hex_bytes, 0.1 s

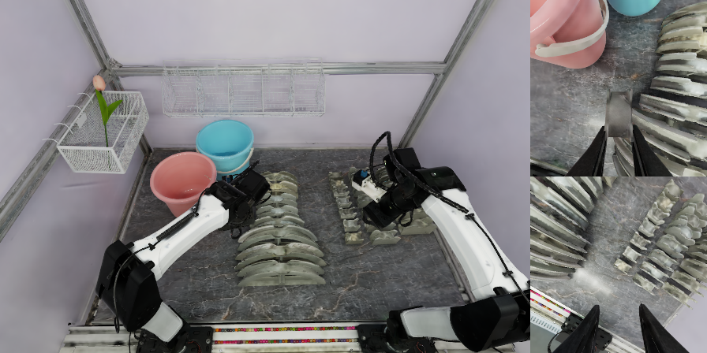R 301 647 394, -14 95 26, 80 -5 60, 48. L -95 701 415, -17 89 41, 96 6 26, 30. Camera 864, 0 77 64, 100 0 0

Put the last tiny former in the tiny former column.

7DF86F7DF7E082D87F77980F87C7D77A27FE871FFF
